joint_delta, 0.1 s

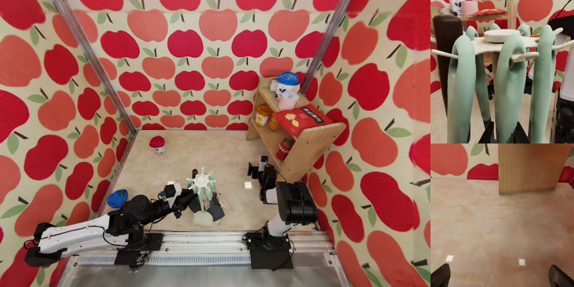R joints -3 91 17 55 -3 -1, 379 -307 99, 95 3 -32, 3 -100 -2, 91. L joints -73 37 32 3 -11 1, 111 27 326, 45 -89 -1, -89 -45 -3, 19. Camera -129 -48 903, 64 -1 -77, -1 -100 0

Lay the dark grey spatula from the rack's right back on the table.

L499500501503498498499
